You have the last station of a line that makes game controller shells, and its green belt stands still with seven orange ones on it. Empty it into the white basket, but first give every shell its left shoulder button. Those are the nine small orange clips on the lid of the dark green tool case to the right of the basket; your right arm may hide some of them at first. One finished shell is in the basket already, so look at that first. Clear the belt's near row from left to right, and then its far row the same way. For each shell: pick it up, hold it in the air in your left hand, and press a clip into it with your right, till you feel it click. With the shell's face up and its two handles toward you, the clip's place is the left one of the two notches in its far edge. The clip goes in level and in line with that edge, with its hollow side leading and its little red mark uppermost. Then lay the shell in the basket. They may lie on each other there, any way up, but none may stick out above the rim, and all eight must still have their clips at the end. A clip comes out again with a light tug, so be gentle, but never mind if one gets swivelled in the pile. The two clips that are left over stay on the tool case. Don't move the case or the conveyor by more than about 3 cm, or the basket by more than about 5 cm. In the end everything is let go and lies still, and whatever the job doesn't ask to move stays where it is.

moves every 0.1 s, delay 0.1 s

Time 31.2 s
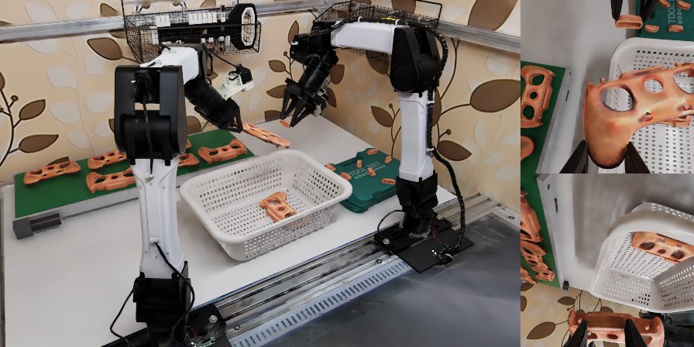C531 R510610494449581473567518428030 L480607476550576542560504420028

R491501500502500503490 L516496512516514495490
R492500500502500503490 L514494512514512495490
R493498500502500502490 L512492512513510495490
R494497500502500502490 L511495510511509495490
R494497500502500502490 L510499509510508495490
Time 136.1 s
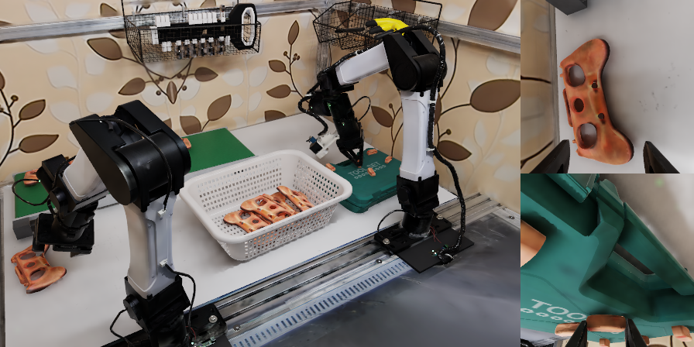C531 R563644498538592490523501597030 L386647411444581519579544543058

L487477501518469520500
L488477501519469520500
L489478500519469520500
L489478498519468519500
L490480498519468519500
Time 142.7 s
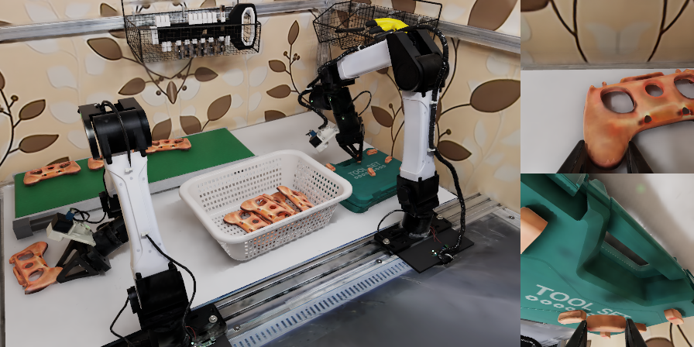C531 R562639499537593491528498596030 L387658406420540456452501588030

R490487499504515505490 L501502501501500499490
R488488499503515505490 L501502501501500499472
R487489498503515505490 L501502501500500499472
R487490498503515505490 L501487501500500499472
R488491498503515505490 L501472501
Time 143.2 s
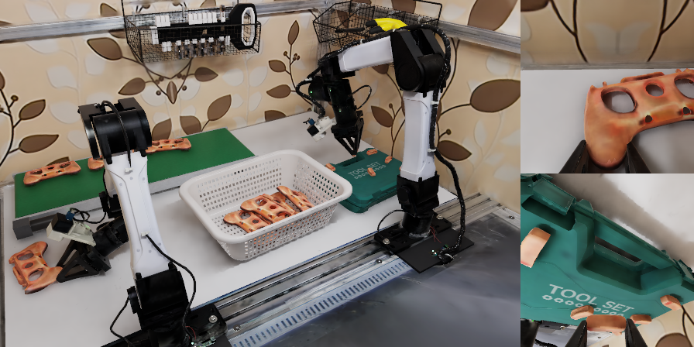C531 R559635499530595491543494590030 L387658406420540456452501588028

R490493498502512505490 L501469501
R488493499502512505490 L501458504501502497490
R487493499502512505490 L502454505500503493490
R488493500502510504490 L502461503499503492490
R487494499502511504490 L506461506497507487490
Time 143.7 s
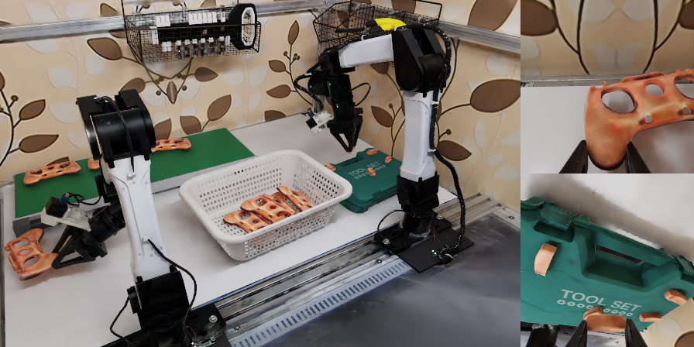C531 R556633500525596491556494583030 L387647407420543457453502588028

R485494499502512505490 L511464507494510482490
R482494499502514505490 L517464511493514478490
R481493500502514506490 L520463516494516476490
R481494500501515506490 L525467518494518476490
R481496500500515506490 L529471520493520475490
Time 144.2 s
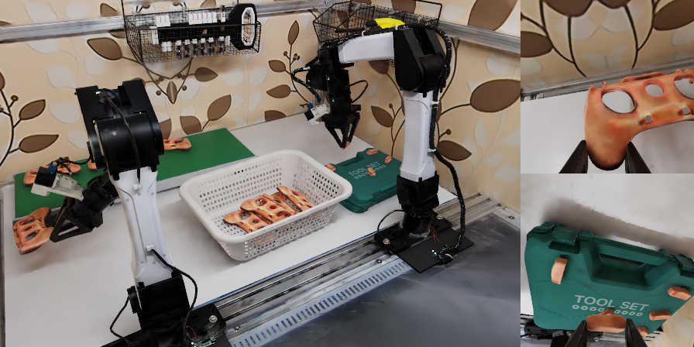C531 R552630501518598492567494574030 L390633411425556465466513593028

R481497500500515505490 L531475520494521476490
R480498500500515505490 L532476521495521477490
R479499500499515505490 L533477521496522478490
R479500500499515505490 L533477522497523479490
R479500501498516505490 L533478522498523481490
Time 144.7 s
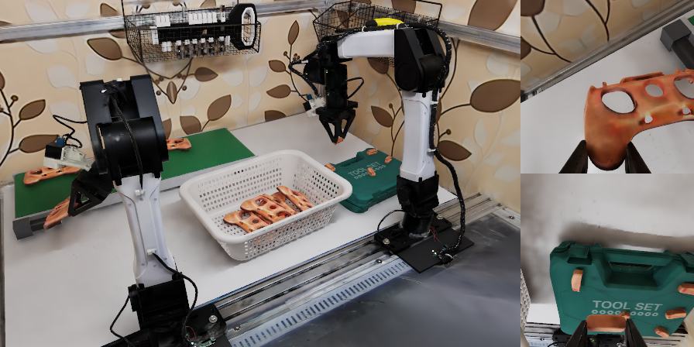C531 R547627501511599492579496561030 L399625420435573478495525597028

R480500501498516505490 L533478522499524481490
R479499501498516505490 L534479523500524482490
R479499501498515505490 L533479524501525483490
R478499501498515505490 L534479525502526484490
R478500501498515506490 L534480525503526485490
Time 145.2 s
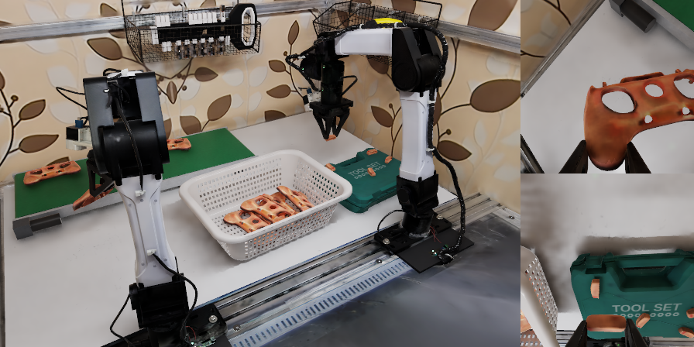C531 R541625502503600491589501546030 L410620429448585491528527592028

R479500501497515506490 L534480526503527486490
R478500502497515506490 L533480526504527486490
R477499503497515506490 L533481527505528487490
R477500502497515505490 L533482527505528487490
R477500502497515505490 L534484528506528488490
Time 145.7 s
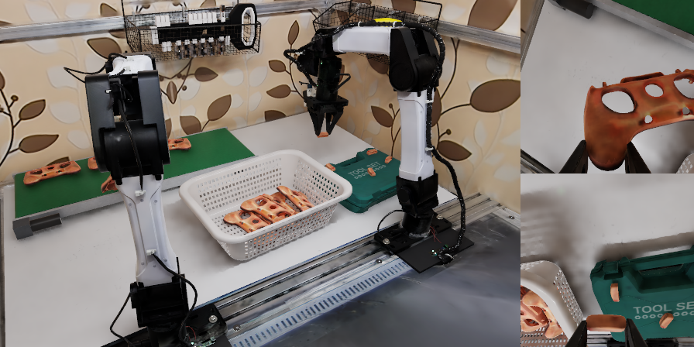C531 R536623503496599490595507530030 L420615438462592506559519578028

R477500502497515505490 L534484529506529488490
R477499503496515506490 L534485530507529489490
R477499503496515506490 L533485531508529489490
R477499503496515506490 L534485532509529490490
R477500503495515506490 L533484534510529490490
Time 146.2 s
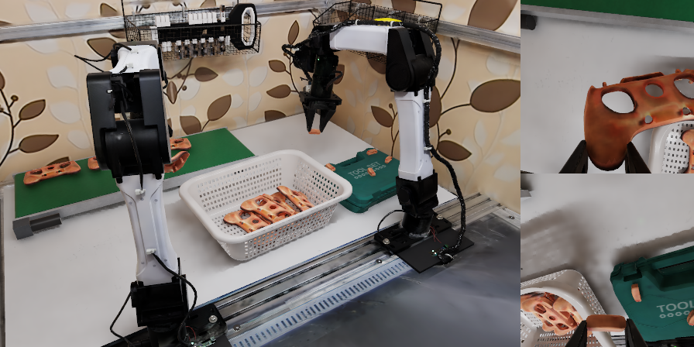C531 R530621504488599489598513512030 L430612445479596517583509555028

R476499503495515506490 L534483536512530491490
R475499504495515506490 L534483536513530492490
R475499503495514506490 L534482536514530492490
R475499503495514506490 L534480536515530492490
R475499503495514506490 L534479537516530492490
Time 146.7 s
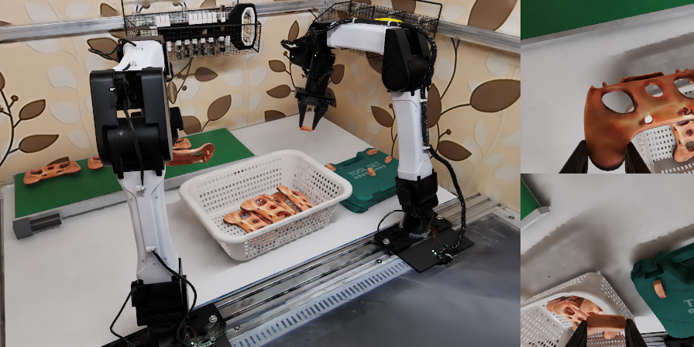C531 R525619505481597488598519495030 L439610453495596527597498525028

R475499504495514506490 L534479537517530493490
R474499505494514506490 L535478536518530493490
R474499505494514506490 L536477536518530493490
R474500505494514506490 L536476537519530493490
R474500503494514506490 L536476537520530494490
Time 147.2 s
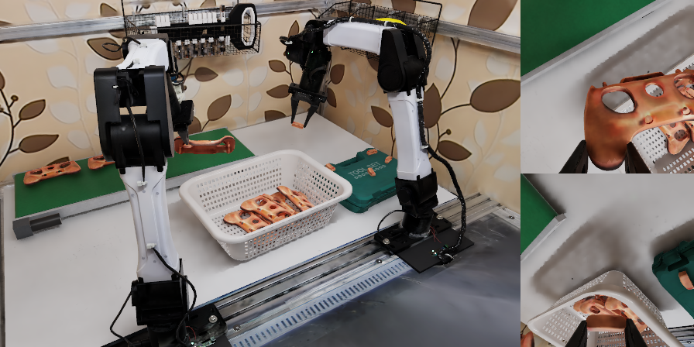C531 R519617506474595486595523477030 L448608462512593536599490493028

R473499504494514506490 L536476536521530494490
R473498505494514506490 L537476535521530494490
R473498504493513506490 L537475535522530494490
R473499503493513506490 L538475535523530494490
R473500503492513506490 L538476534524530493490
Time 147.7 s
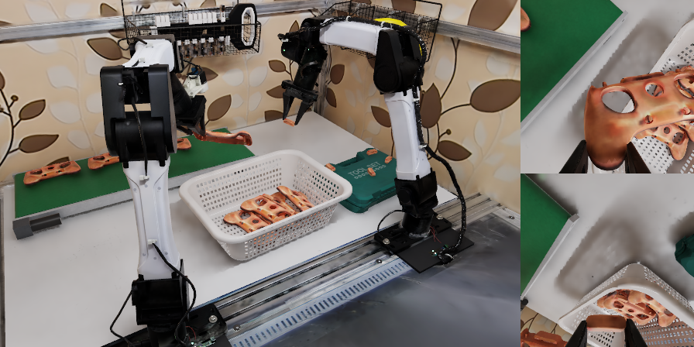C531 R513615506467593485588525460030 L457607472528586542591489461028

R473500502492513506490 L538476533524530493490
R473499502492513506490 L538477533525529493490
R473499501492513506490 L538477533526529494490
R472499500492512506490 L538480532526529494490
R472499500491512506490 L538482531527529494490
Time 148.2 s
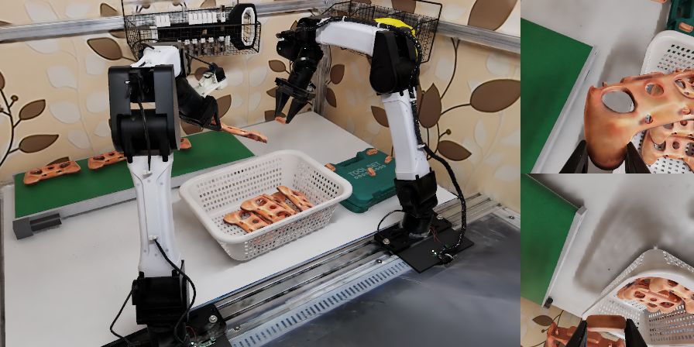C531 R507613505460590482580524444030 L467608481545578544574495433028

R477501501493509505490 L530480524522522494490
R479501500494508505490 L527483520522520494490
R481502500495507505490 L524485517521519493490
R481502499495506504490 L523489516520519493490
R484503499496504504490 L520492512516515494490
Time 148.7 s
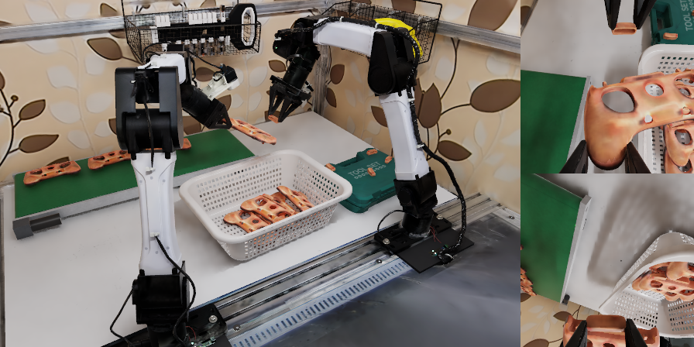C531 R503612505455587481572522434030 L473609487557568546558507419028

R485504498497503503490 L518495509513513494490
R485504498498502503490 L516493507512511495490
R485504497498502503490 L516493507511510494490
R486504496498501502490 L515494507510510494490
R486504496498501502490 L515496506510509494490
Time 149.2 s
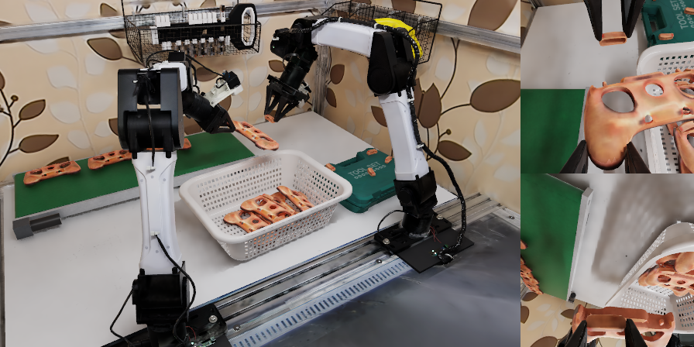C531 R500612504453586480569522431030 L475612489562564546550513414028

R487504496498501502490 L514496506510509495490
R488504498498501503490 L513493505509508495490
R489504499 L513488505508507495490
R491504500 L512486504508506494490
R491504500 L512486504507506494490
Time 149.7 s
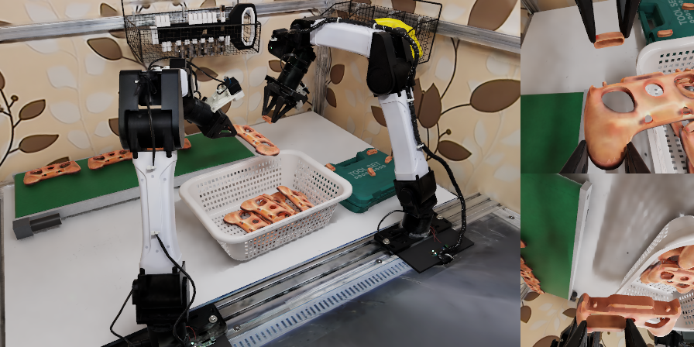C531 R499612503452586480568521430030 L476615490563563545547515413028

R492504500 L512487503506505495490
R492504500 L511486503506505495490
R493504499 L510488503505504495490
R494504499 L508490502504504496490
R497504500 L505493501502502498490
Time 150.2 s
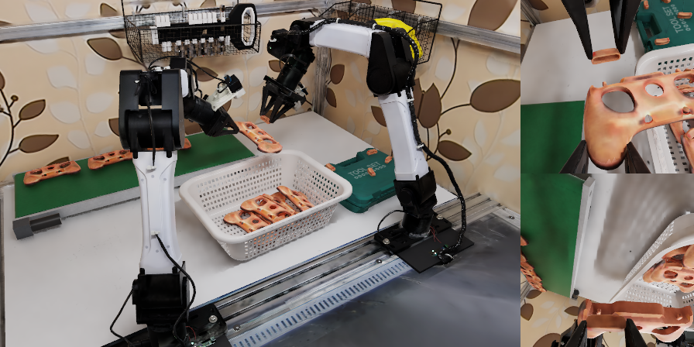C531 R497612503451585480567522429030 L478613491567558546545517412028

R499503501 L502496500
R500503501 L501498501
R500503501 L500498501
R501502501 L499498501
L499499501
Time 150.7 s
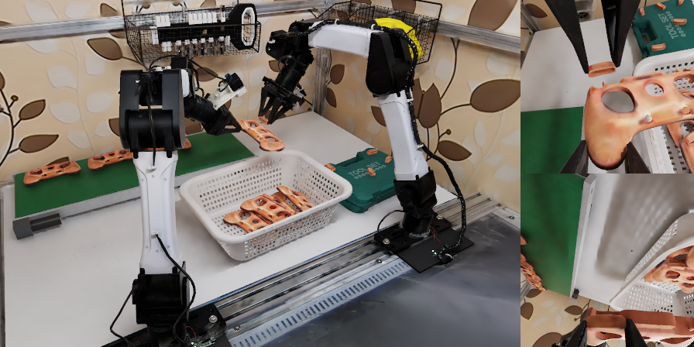C531 R497613503450584479567522430030 L479612491569557545543518412028

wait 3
R498498497501498501490
R496498495501496502490
R495497494501496502490
R494497494501496502490
R494497494501497501490
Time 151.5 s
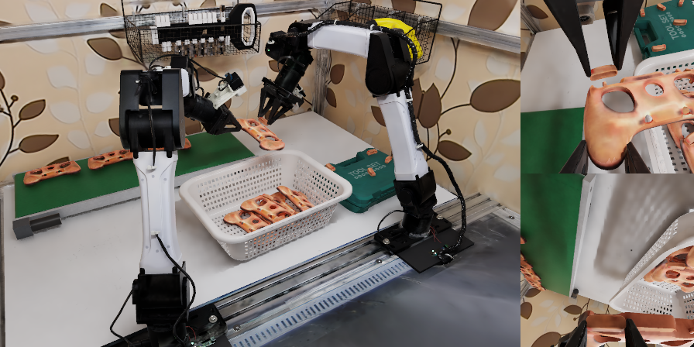C531 R496613502450584478568522430030 L479611491569557545543518412028

R494497494501497501490
R491495492501497502490 L500500501500500500490
R488493490500497504490 L502499501501501500490
R482489483498495507490 L507498503503502500490
R477485476495493510490 L511497505504503499490
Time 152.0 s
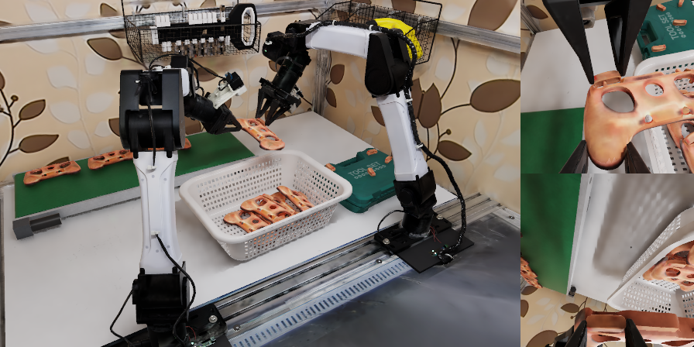C531 R495613500450584477569522431030 L479611491569557545543518412028

R472480469493491513490 L515496506506504499490
R467475461491489516490 L520494508507505498490
R462470454489487520490 L524493509509506498490
R459465447486484522490 L528491510510507497490
R461465449487485522490 L527491510510507497490
R461465450487485522490 L527491510510507497490
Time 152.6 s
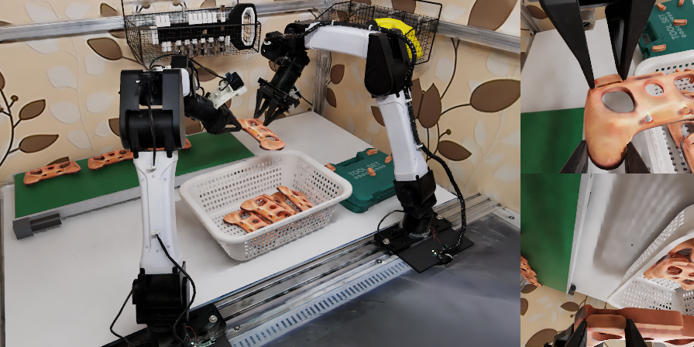C531 R494612500450583477569523432030 L479611491569557545543518412028

R461466450487485522490 L527491510510507497490
R461466450487485522490 L527491510510507497490
R461466450487485522490 L527491510510507497490
R467472459490488518490 L522493508508506498490
R473478468492491514490 L517494507506504498490
R473478468492490514490 L517494507506504498490
R477482474494492512490 L513496506505504499490
R481486480495494509490 L510497505504503499490
R484488483497495508490 L508497504503502499490
R485489484497495507490 L508498503503502499490
R487491487498496506490 L506498503503502499490
R490492490499497505490 L504499502502501499490
R491493492499497504490 L503499502
R493495494500498503490 L502499501
R494496495500498502490 L501500501501500500490
R496497498501499501490 L500500500
R497498499501500500490 L499500500
R497499499
R497498499
R497498499
R497498499
R497498499
R497498499
R497498499
R497498499
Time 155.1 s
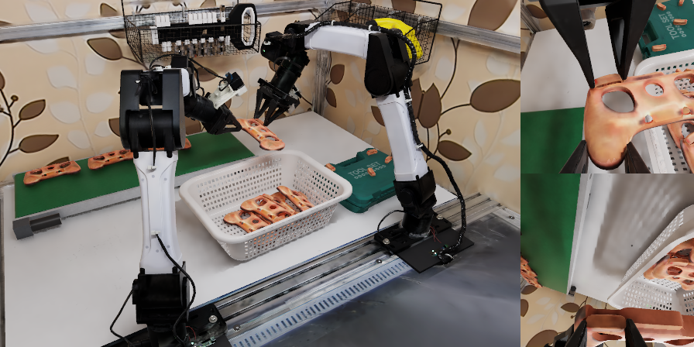C531 R494613500450584477569522431030 L479611491569557545543518412028

R497498499
R497497498
R498497498
R498497498
R498497498
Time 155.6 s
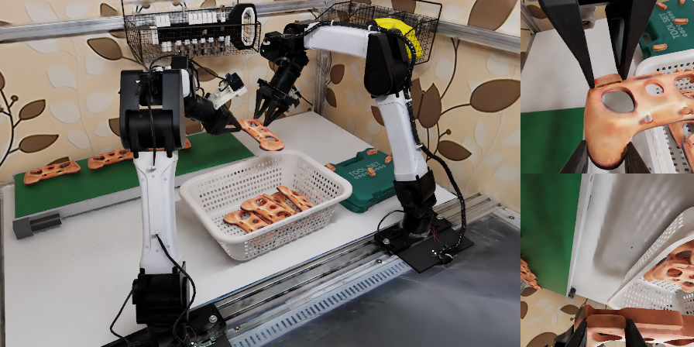C531 R493613500451585478569522431030 L479612491569557546543519412028

R498497498500499502528
R498497498500499502528
R498497498500499502525
R502499503
R504500505
R504500505
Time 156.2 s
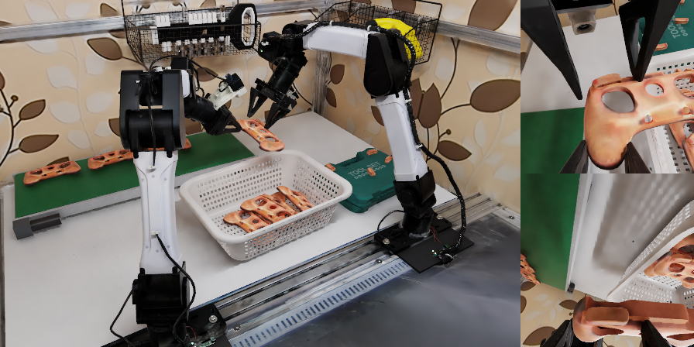C531 R492612498449583476570523433057 L479612491569557546543519412028

R513499510503499498500
R520497515505496498500
R528498514510490497500 L494500488497500502490
R534502511514485495500 L488502477495500503490
R535508502515481493500 L487506464490500507490
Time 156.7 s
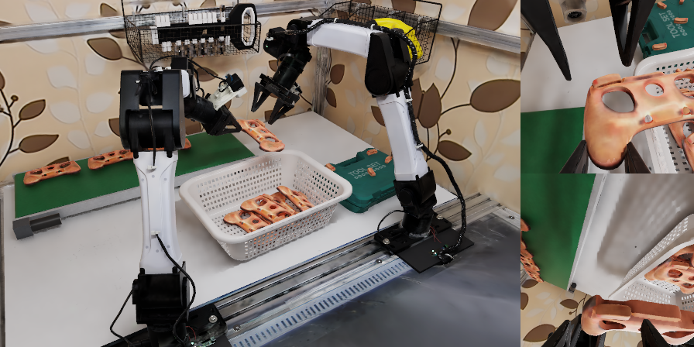C531 R495610503449583479572528436057 L479612490569557545543518411028

R534507497515480492500 L486509455487500510490
R531505495513482493500 L487510459487500511490
R531504496513482493500 L487516455485500513490
R532506495513481493500 L486521453483500514490
R530506495511483493500 L486521454483500514490
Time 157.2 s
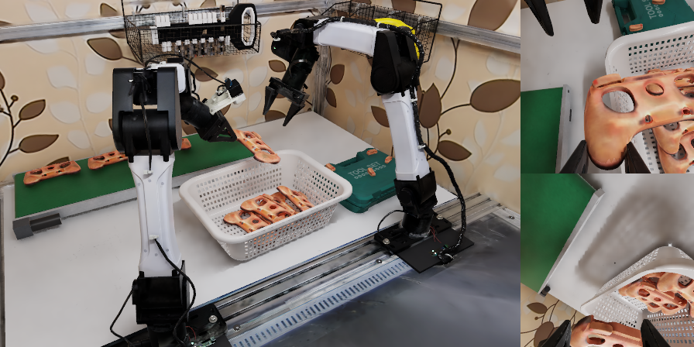C531 R504613502457589483585532457057 L476613477563568537540512409028

R531506495511482493500 L486521453483500514490
R531506495511481493500 L487521451482500515490
R530507494511483493500 L488521453483500514490
R530507494510482492500 L487523453482500514490
R530507494510481492500 L488526453482501515490
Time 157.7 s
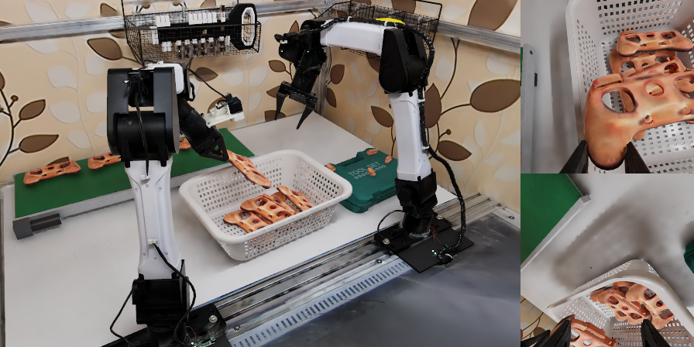C531 R512615501465593485593531479057 L472619462553582524540501408028

R528506495510482493500 L490526456483501514490
R528507494509482492500 L491527463484502513490
R527506494508483493500 L492526471486501512490
R524505495507485493500 L492524477488501511490
R523505495506487493500 L493523480489501510490
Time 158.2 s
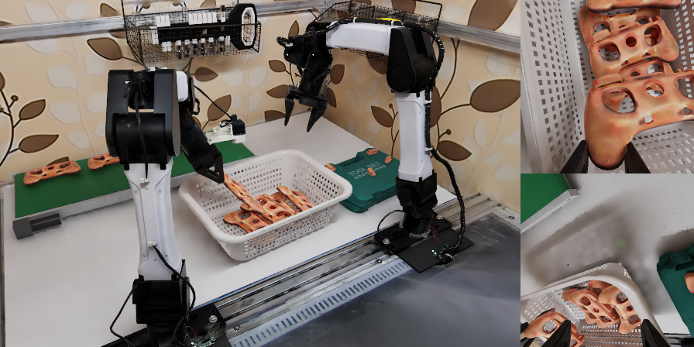C531 R518617499472595488596528501057 L470628451542590510539492408028

R519504497505490494500 L494519484490500508490
R519504496504490494500 L495518487491500506490
R519503496504490494500 L496518489491500505490
R520504495504490494500 L496519490491500505490
R521503494503490494500 L497520491491500505490
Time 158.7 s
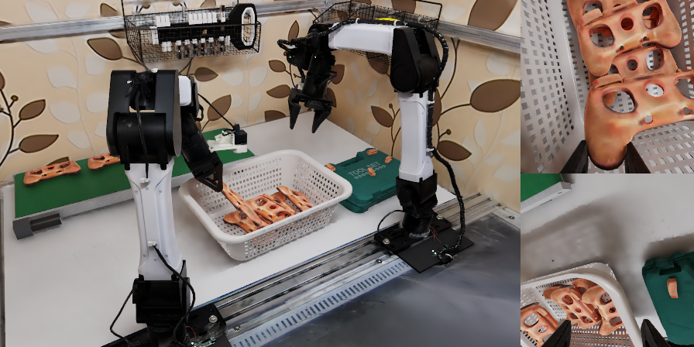C531 R522618498477597490596524513057 L469631448537593506538491408028

R521503494503490494500 L497521491491499504490
R520503495503490494500 L497521491492499504490
R518503495503493495500 L497518492493499504490
R515502495502495495500 L497515493493499504490
R513501496501497496500 L497512494494500503490
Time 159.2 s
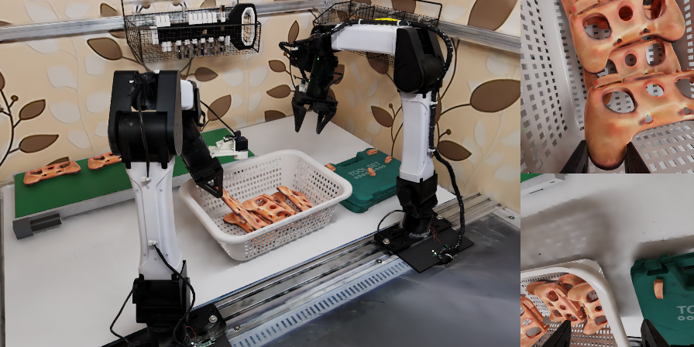C531 R525619497481598491595521523057 L469634447535594503538489408028

R511501497501498497500 L497512493493500503490
R510501497501498497500 L497511493494500503490
R510501497501499497500 L497511493494499503490
R508500498 L498509493494500502490
R506500498 L499506494495500501490
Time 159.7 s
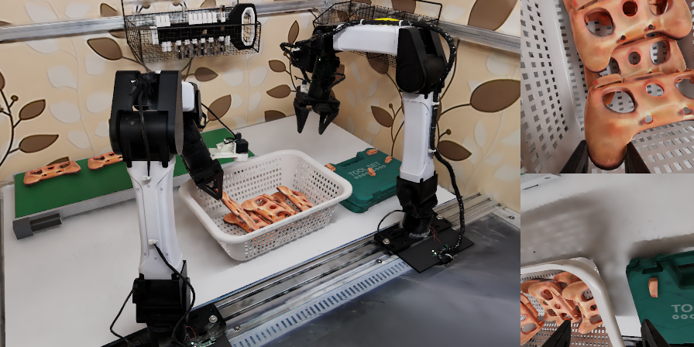C531 R527620497482598492595519525057 L468636447533594502538488408028

R504501498 L499503495497500501490
R502501498 L500500496
L500499498
L500498499
hold
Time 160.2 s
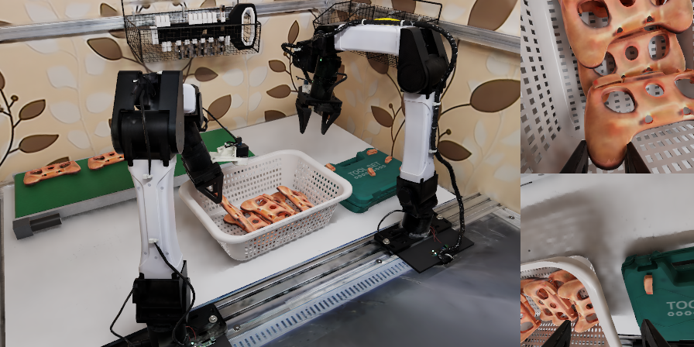C531 R528620497484598492595518525057 L468638446532595498539485409028

hold
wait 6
L500498500500500500517
L500499500500500500517
L500499500500500500516
hold
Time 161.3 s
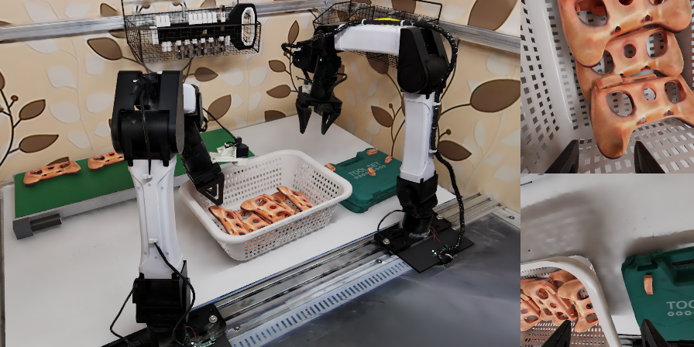C531 R528620497484598492595518525057 L468638446532595498539485409044

hold
hold
R507503499499493498494 L499484501502497499500
R515505497499487496494 L499470502504495499500
R520507495499482494500 L490459504507490498500
